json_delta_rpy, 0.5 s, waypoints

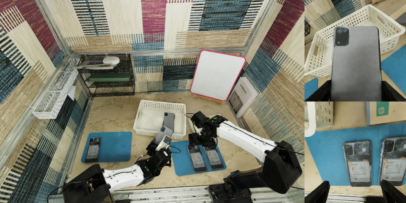R 225 -198 106, 5 7 -100, -10 -99 -7, 86. L 255 14 125, 83 -30 -46, -48 -80 -35, 76. Camera -72 88 879, 65 -7 -76, -14 -99 -2

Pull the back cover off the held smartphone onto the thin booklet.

{"right": {"position": {"x": 51.1, "y": 51.9, "z": 97.1}, "rotation": {"roll": 12.0, "pitch": 5.3, "yaw": -14.7}, "grip": 0.99}, "left": {"position": {"x": 0.1, "y": 0.2, "z": 0.1}, "rotation": {"roll": 0.0, "pitch": -0.1, "yaw": 0.1}, "grip": 0.65}}
